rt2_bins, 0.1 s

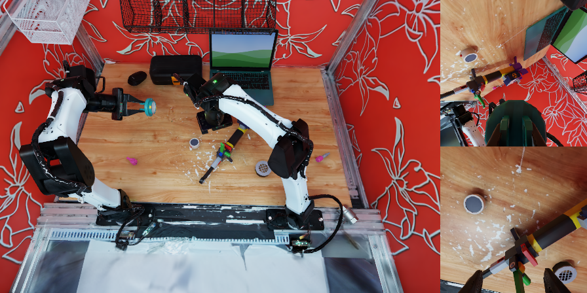R 281 -9 166, 15 1 -99, 35 -94 4, 57. L 327 242 219, 32 -77 -55, 83 -6 56, 26. Camera -154 -33 869, 46 0 -89, 2 -100 1

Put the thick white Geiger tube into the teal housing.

0 128 134 122 130 127 127 106 128 128 128 128 128 128 215
